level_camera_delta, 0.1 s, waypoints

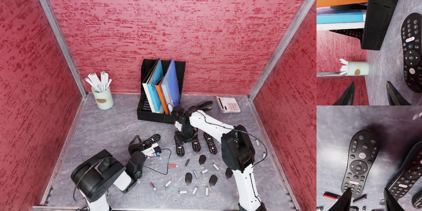R 155 856 463, 3 100 -4, 93 -1 38, 51. L -90 812 447, -2 20 98, 18 96 -20, 53. Camera 910, 1 76 65, 100 -1 0

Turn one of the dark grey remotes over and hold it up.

R450490520510540511507 L478484490506484514501
